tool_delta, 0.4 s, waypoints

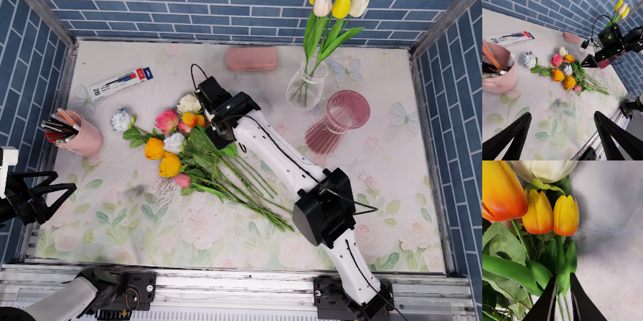R -41 706 266, -13 98 17, 80 0 60, 18. L -386 552 102, 61 54 57, 79 -49 -37, 92. Camera 747, 1 96 26, 100 -1 0

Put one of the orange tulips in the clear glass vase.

R494500528499496501499 L500500500
